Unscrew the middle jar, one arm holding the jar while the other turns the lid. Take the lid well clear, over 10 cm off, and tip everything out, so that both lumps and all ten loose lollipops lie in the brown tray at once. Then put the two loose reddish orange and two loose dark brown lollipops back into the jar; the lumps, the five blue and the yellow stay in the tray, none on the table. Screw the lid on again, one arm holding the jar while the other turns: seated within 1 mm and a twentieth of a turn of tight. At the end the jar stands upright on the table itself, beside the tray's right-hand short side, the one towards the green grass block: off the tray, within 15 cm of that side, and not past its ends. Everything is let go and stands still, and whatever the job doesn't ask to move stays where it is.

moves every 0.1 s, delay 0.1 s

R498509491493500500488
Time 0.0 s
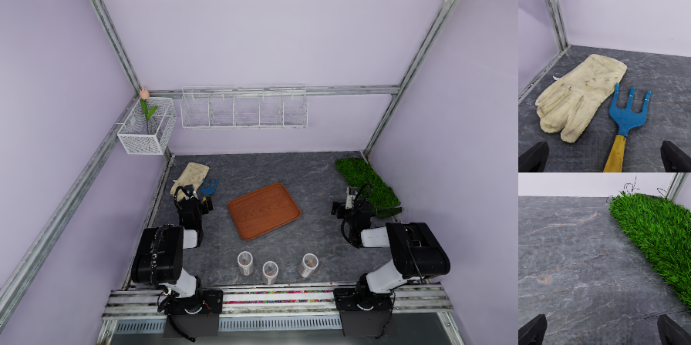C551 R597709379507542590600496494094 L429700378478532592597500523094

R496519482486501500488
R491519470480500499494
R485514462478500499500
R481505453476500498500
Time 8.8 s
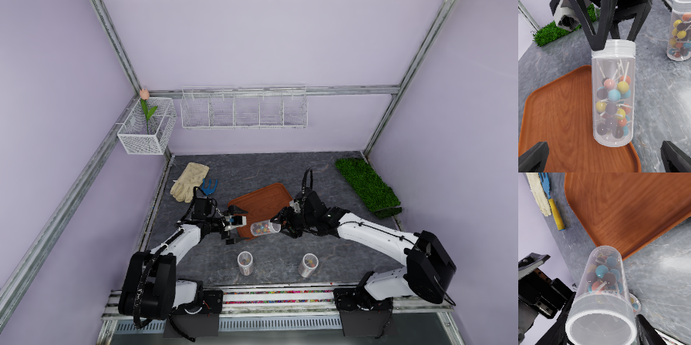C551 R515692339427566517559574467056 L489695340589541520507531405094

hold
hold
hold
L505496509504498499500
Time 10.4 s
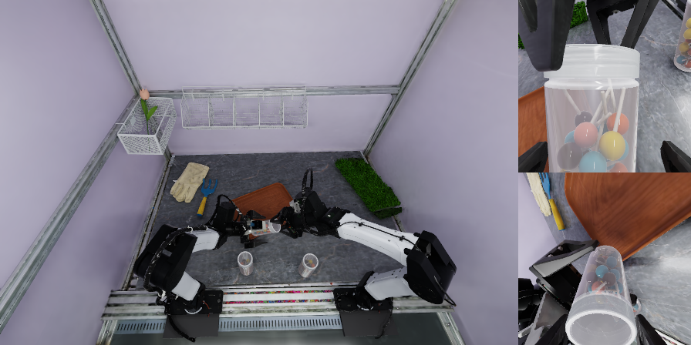C551 R515692339427566517559574467056 L507705340590540516505529404094

L502496506503499499500
L502496506503499499500
L501496506503499499500
L501497506503499500500
L501497505
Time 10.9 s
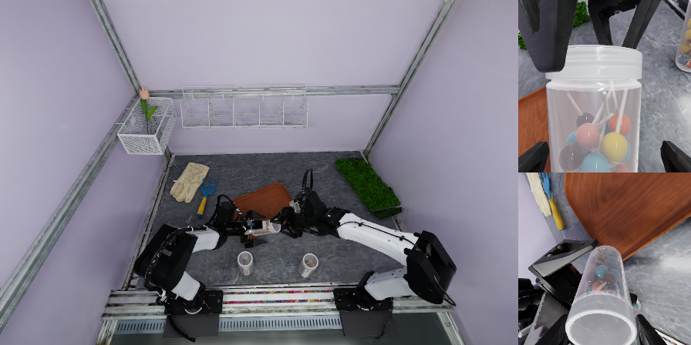C551 R515692339427566517559574467056 L507705341590540517505529404094

L501497504
L501497503
L501497502
L501498501
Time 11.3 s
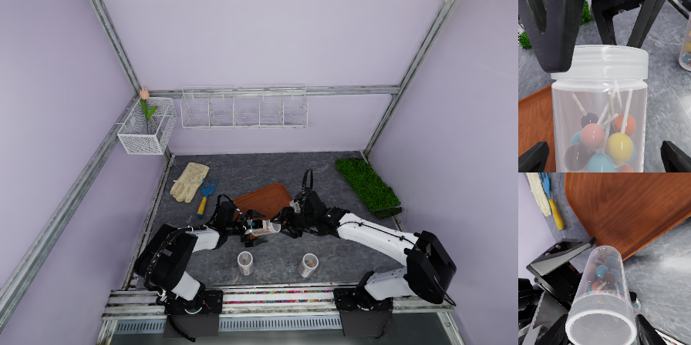C551 R515692339427566517559574467056 L507705341590540518506530405094

hold
hold
L500500500500500500460
L500500500500500500460
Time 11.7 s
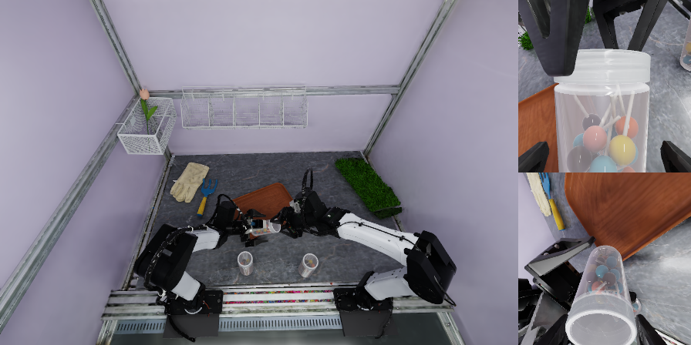C551 R515692339427566517559574467056 L507704342590540518506531405084

L500500500500500500466
L500500500500500500485
L500500500500500500486
L500500500500500500486
